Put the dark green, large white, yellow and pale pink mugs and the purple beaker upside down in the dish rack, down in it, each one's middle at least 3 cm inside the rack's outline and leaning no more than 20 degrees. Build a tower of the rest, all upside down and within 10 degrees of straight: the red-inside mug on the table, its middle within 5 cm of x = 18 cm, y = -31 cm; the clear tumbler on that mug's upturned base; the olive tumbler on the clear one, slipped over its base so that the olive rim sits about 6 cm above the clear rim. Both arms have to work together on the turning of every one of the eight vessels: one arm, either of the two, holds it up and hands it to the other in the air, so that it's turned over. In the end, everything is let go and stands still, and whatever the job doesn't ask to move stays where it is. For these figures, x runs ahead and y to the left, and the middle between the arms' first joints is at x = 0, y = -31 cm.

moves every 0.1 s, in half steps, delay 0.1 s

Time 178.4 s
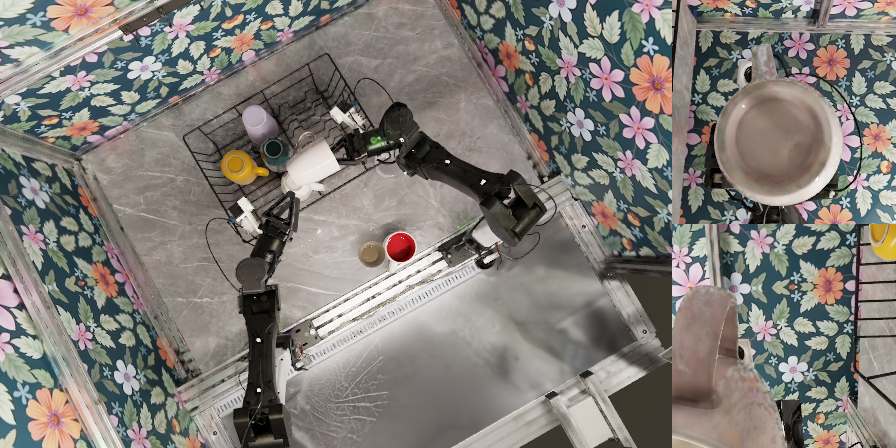C587 R490744300405507470507600501007 L475733278542502591499400503095

hold
L503502510501500498500
L507504521504500498500
L514504534507500498500
L516498541511498499500
L518484548514496498500
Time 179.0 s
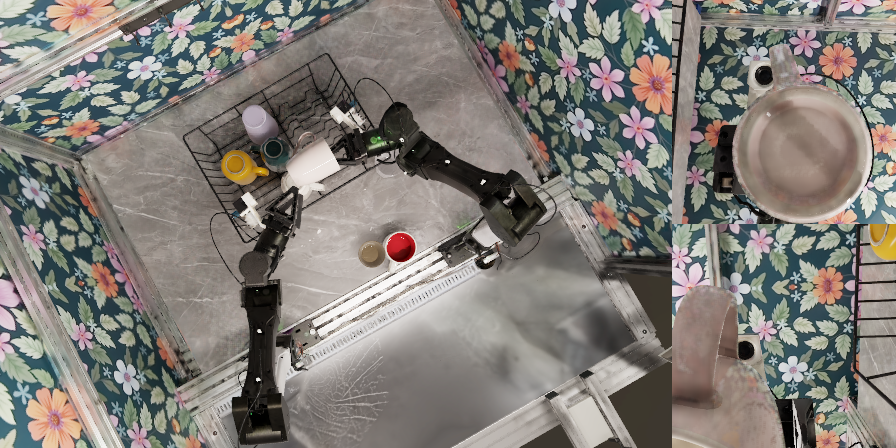C587 R490744300405507470507600501007 L477737281544503590498400505095

L517470552517496498500
L516458557517496498500
L515454558516494500500
L516462554511496499500
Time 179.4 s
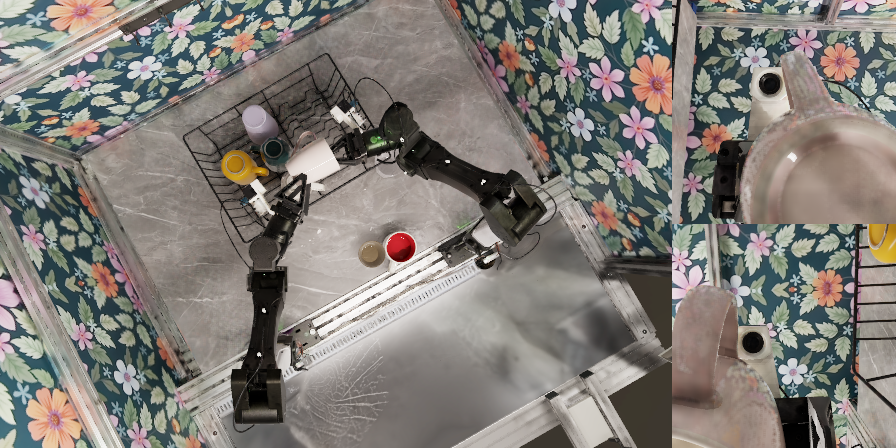C587 R490744301405507471507600501007 L481738289544501590498400502095

L514470550508496499500
L510476542506496499500
L505478535506496499500
L503480522506496499500
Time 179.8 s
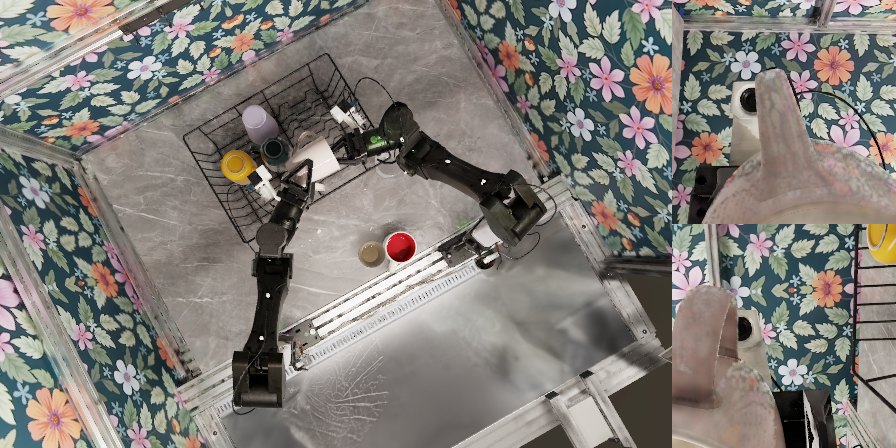C587 R490744301405507471507600501007 L485736296543499590498400500095

L499482514506496499500
L497482508
L497480508
L498482506504498501460
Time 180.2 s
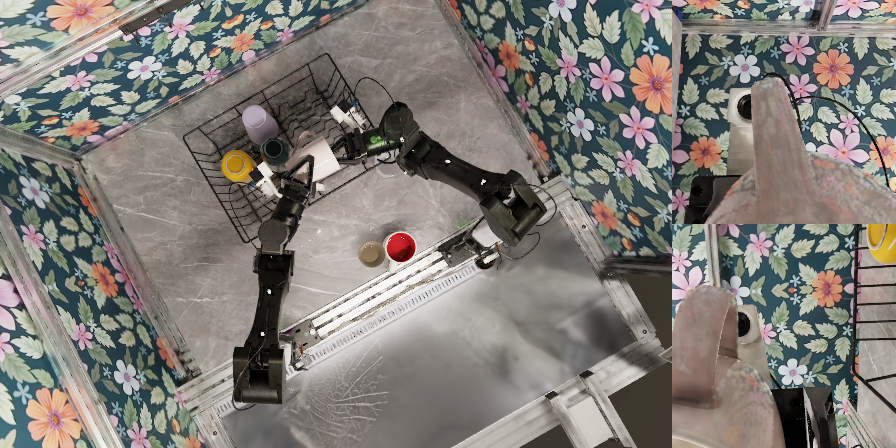C587 R490744301405507471507600501007 L485736298542499591498400500095

L498482506504498501460
L499494504500500500460
L498496503500500500460
L498496503500500500460
